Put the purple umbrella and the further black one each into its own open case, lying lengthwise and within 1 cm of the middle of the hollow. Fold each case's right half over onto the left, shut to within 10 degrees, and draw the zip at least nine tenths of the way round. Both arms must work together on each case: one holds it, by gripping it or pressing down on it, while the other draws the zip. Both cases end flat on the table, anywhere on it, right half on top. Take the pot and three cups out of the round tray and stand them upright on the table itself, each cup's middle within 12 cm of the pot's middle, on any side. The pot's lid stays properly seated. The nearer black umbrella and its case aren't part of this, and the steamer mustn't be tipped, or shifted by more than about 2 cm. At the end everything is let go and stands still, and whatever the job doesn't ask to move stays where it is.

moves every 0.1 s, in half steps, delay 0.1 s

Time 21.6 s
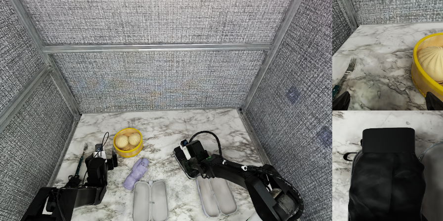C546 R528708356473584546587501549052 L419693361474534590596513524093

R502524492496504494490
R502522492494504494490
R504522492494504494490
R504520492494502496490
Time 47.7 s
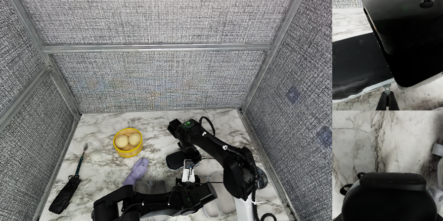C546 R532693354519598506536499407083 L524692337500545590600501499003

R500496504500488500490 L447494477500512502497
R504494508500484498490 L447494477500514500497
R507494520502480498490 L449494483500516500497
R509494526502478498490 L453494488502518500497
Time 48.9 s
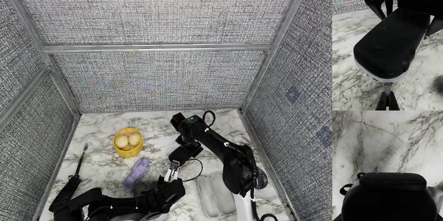C546 R532692365513598514569501428083 L512692336529544585594502467004

R480506539498436496490 L505500516498538498497
R476506537498436498490 L509500512498538500497
R472506535498436500490 L510500506498540500497
R468506532498436500490 L510502502498540500497
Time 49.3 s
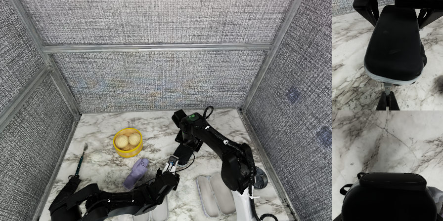C546 R532692371511598517586499449083 L512692341541544580589501454004

R466508530498436502490 L508502500498540500497
R465508528498436502490 L504502502498540500497
R463512526498436502490 L504506506498540500497
R463516526498438504490 L504510508498538500497
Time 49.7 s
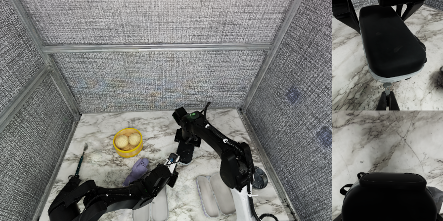C546 R530692375507598519597498474083 L513691344554545571580501440004

R463528524498438504490 L503522514498538500497
R465538524500440504490 L507532520500536498497
R467548520500446504490 L507544528500534498497
R469558515500452504490 L507552530498530500497
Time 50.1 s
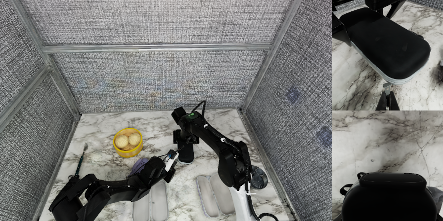C546 R527695377503598520600497500083 L514694348564545562569501428004

R472566509498458506490 L503560530498526500497
R472566505498464506490 L499560530496522500497
R474550507498474506490 L495544518498516500497
R476542505498478508490 L491536518498514500497
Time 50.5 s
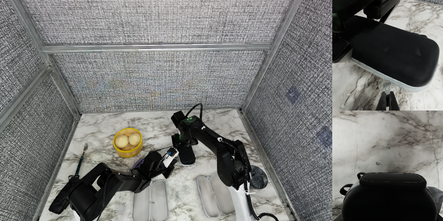C546 R526703378500598520598496518083 L515702355572545554560501420004

R478534505500480508490 L489530519498510500497
R478534503498482508490 L489530523498510500497
R480526503498486508490 L489522517496506500497
R480522503498488508490 L487518513
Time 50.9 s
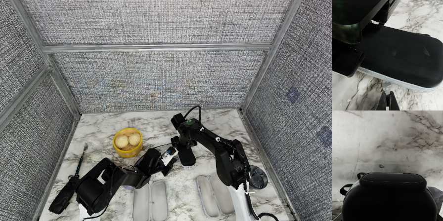C546 R525707378499598520597496525083 L515706358575545549555501416004

R480524501498490508490 L487520511
R480526499496490508490 L485522513496502500497
R480524501496492508490 L485520513
R482526501498494508490 L486522509
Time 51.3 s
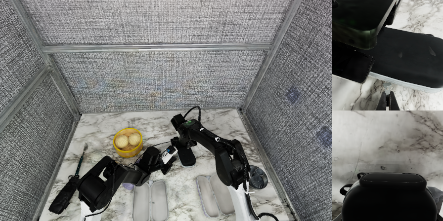C546 R525708378498598520596496528083 L514707360576544548553501415004

R482530501496496508490 L488526503
R482532499496496508490 L488528501
R482526501498496508490 L488522501
R482522501498496508490 L488518501
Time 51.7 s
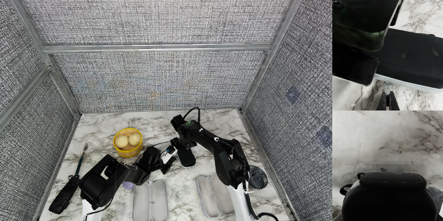C546 R525710378498598520596496528083 L514709361576544547552501415004

R482518501498496508490 L488514499
R484514503498496508490 L488510499
R484514503498496508490 L488510499
R484514503498496508490 L488512499
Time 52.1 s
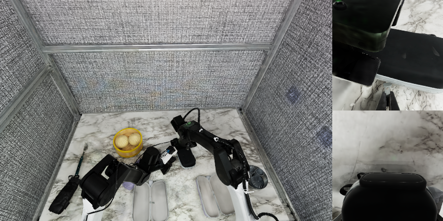C546 R525710378498598520596496529083 L514709361576544547552501415004

R484514501498496506490 L488510499
R486512499498498506490 L490508500
R490506500 L494504500
R496500502
